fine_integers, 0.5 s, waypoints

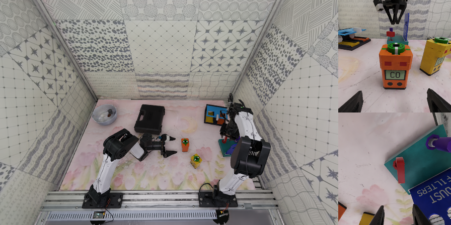R 303 -397 124, -2 -4 -100, -51 -86 4, 40. L 290 -81 51, 5 -100 -8, -100 -5 2, 90. Camera -106 -40 878, 63 -1 -78, -1 -100 1
30324,-39651,12438,29905,-8260,-113,4010,28968,-8091,5068,13099,-12253,11902,9034

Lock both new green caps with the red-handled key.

32358,-41124,11560,30505,-7174,121,3966,28861,-8176,5082,13070,-12270,11882,9112
